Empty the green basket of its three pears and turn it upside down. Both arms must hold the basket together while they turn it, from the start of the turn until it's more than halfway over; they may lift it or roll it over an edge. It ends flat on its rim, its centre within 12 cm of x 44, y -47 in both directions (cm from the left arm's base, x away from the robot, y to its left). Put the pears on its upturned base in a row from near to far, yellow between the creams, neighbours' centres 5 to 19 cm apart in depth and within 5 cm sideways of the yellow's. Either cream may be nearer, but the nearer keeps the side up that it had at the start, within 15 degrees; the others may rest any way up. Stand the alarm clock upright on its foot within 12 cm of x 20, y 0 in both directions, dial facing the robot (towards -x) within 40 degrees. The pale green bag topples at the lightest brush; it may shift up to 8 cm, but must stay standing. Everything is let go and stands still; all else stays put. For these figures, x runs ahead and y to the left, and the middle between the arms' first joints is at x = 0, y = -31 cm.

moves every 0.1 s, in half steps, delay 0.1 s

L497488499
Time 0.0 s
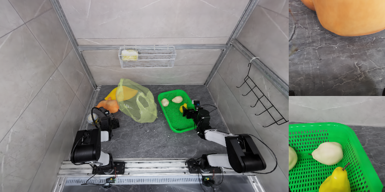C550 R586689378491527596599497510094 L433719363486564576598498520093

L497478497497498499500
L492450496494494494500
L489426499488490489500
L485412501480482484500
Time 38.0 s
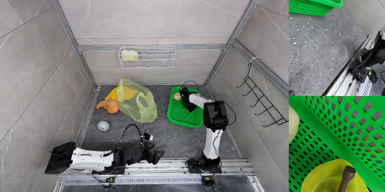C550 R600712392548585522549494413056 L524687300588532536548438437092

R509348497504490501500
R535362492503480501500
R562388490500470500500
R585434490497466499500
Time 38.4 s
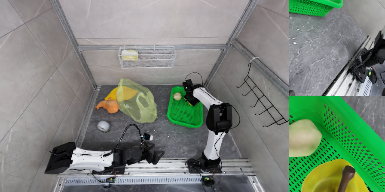C550 R604692394545585528555498417056 L524687300588532536548438437092

R590464497497462499500
R583484504497460499500
R550490511502466499500
R549484519506464500500
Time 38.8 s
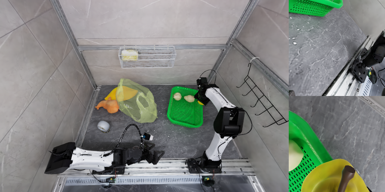C550 R620690391541587528566493425056 L524687300588532536548438437092

R556478521511464501500
R571474523513462500500
R563472519513470500500
R560480520515466499500
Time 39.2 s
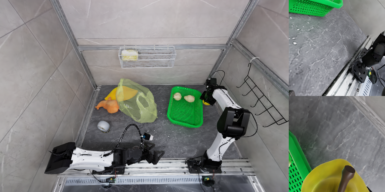C550 R631690392536588533575494434056 L524687300588532536548438437092

R556488523513460500500
R554492524513460500500
R552514523514460497500
R539544523512458498500
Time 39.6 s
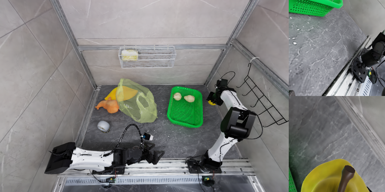C550 R642692392529587539585495447056 L524687300588532536548438437092

R519554525510460499500
R505564528510468499500
R502568531512474498500
R497570528512480498500
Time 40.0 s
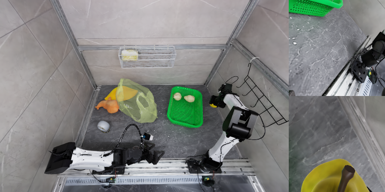C550 R643701392523588542591496459056 L524687300588532536548438437092

R500556525513486500500
R504542526514492497500
R506530525514494497500
R506528523512496498500
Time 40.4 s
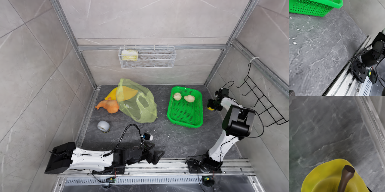C550 R643710392521587544593496464056 L524687300588532536548438437092

R504528520511496501500
R503528516509498501500
R504524513509498501500
R504518513508498499500
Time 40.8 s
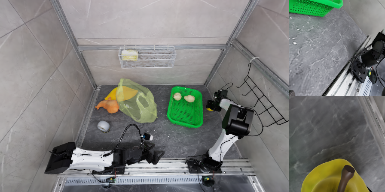C550 R643714393521587545593496464056 L524687300588532536548438437092

R502518512508498499500
R502520512508498499500
R501522510506498500500
R501518510506498500500
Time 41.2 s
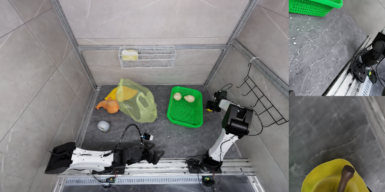C550 R643716393521587545593496464056 L524687300588532536548438437092

R501512510507498502500
R501508510507500502500
R501506510507500502500
R501506510506500500500
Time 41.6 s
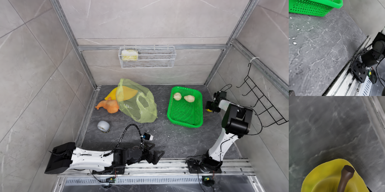C550 R643717393521587546593496465056 L524687300588532536548438437092

R501506510506500500500
R501506508
R499506504
hold
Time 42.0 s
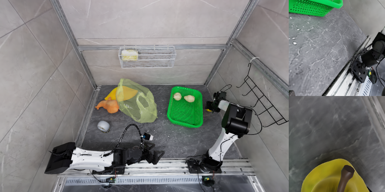C550 R643718394521586547594497465056 L524687300588532536548438437092

hold
hold
hold
hold
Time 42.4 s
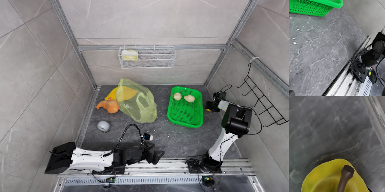C550 R643718395521585548594497465056 L524687300588532536548438437092

hold
R501500497500500500535
R501500497500500500535
R501500497500500500521
hold
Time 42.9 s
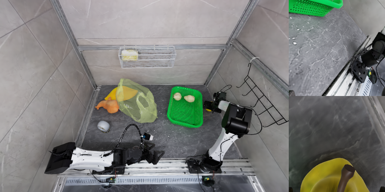C550 R644718394521585548594497465090 L524687300588532536548438437092

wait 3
R498486501
R501474502
R500440500501500502500
R501406502501502502500
R498366507504508505500
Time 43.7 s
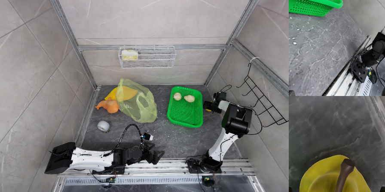C550 R643714394520587546593498464090 L524687300588532536548438437092

R496336508507516508500
R472350505505526515500
R446378503501532521500
R420430500496534525500
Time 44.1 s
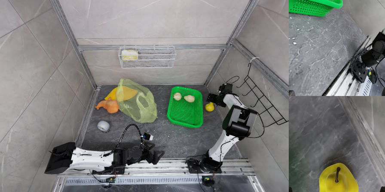C550 R643695398520584550589505455090 L524687300588532536548438437092

R400464504493532523500
R404480503494530519500
R415480510497532516500
R423478515499534515500
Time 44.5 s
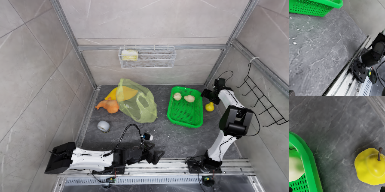C550 R627692401515588545583514446090 L524687300588532536548438437092

R423482522499536515500
R419490523498536513500
R418500519496536514500
R417500517496534514500
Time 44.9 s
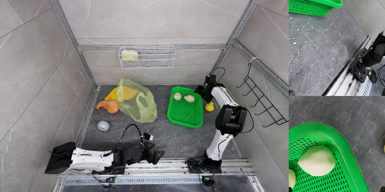C550 R613690405513589545573522435090 L524687300588532536548438437092

R420496519496534514500
R422494520496536514500
R422494520496536512500
R421502516496536512500
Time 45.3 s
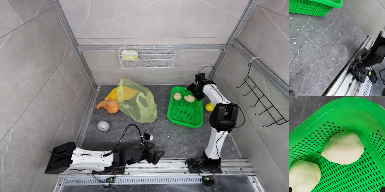C550 R599690411511590543561528426090 L524687300588532536548438437092

R422508513496534512500
R427512510495532510500
R453508505496526506500
R465510503497524503500
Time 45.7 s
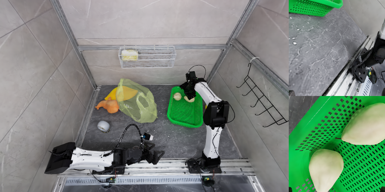C550 R585692414508591541549532419090 L524687300588532536548438437092

R473512501496522501500
R474510504498520501500
R472510505498516501500
R475510502497512499500
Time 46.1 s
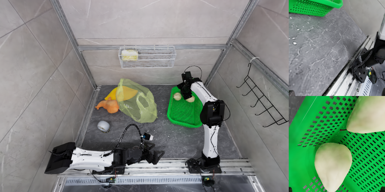C550 R581694415508591540540534415090 L524687300588532536548438437092

R481506500497510497500
R485504501497510497500
R487504500497508497500
R487506498498508494500
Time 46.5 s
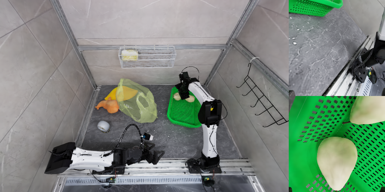C550 R578696417507592539535535413090 L524687300588532536548438437092

R486508496496508495500
R489506497498506494500
R493502498498504494500
R499498496497502492500
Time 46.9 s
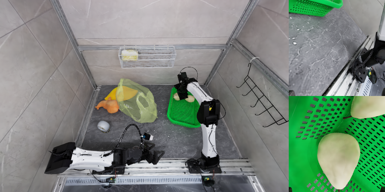C550 R576697417507592539533535412090 L524687300588532536548438437092

R501498497497502492500
R501498497497502492500
R501498496497502492500
R502500493497500492500
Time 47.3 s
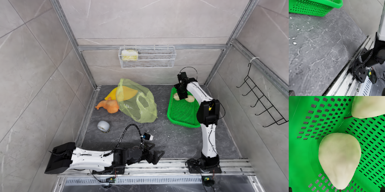C550 R576697417508592539532535412090 L524687300588532536548438437092

R500500494498500494500
hold
hold
hold
